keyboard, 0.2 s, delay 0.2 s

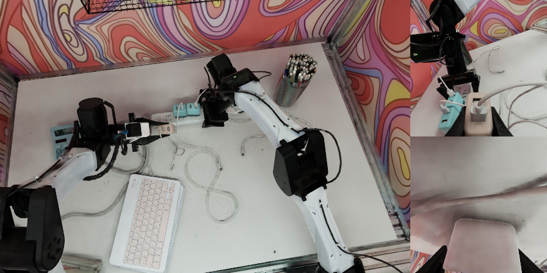R -9 773 366, -47 88 3, 15 11 -98, 73. L -113 664 270, 98 13 16, 11 33 -94, 26. Camera 792, 0 94 35, 100 0 0

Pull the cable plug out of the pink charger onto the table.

R> d10 r45 s32 i5 q4 j3 L> a1 r12 s16 i9 q3 j2 x26
